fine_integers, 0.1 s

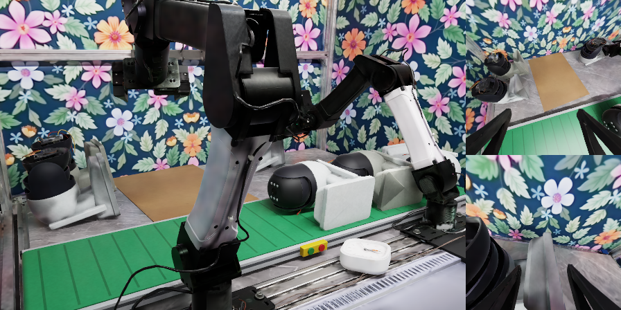R 598 -268 129, 94 -5 -33, 1 -98 18, 69. L 334 263 315, 78 -25 -58, -31 -95 0, 96. Camera -436 544 411, 81 -51 -27, -53 -85 1
59799,-26837,12949,24506,1651,17280,6905,33449,26257,31479,26365,-4179,13640,9583

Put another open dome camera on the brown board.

59840,-26562,12757,24636,2036,17218,7012,33439,26256,31475,26367,-4178,13640,9596
